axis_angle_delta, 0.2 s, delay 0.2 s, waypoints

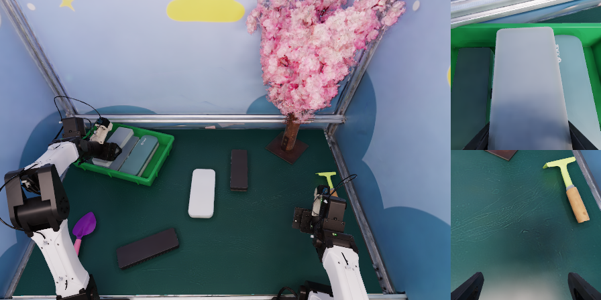R 253 -357 101, 65 -14 -75, -20 -98 0, 92. L 534 366 108, 63 -23 -74, -30 -95 4, 68. Camera -132 -54 891, 65 -2 -76, -1 -100 2

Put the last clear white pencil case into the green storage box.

right position: -0.1 0.0 0.0; rotation: 0.67 0.46 -0.58 0.2
left position: 1.1 0.9 0.8; rotation: 0.43 -0.89 0.15 3.4; gripper: 5.7
